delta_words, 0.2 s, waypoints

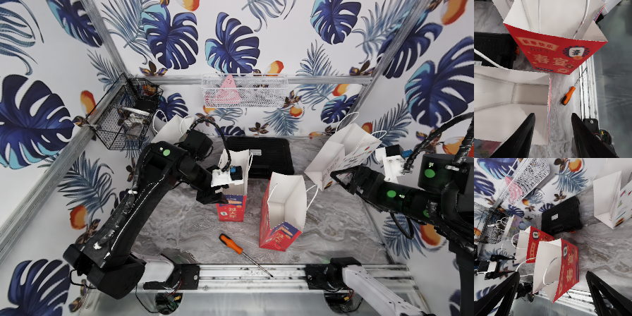R 291 400 239, -40 59 70, 80 59 -5, 94. L -40 505 258, 57 82 -1, 1 -2 -100, 54. Camera 798, 0 78 63, 100 0 0

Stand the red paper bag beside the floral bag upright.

L right 12 down 23 away 6 tipaway 0 close 1
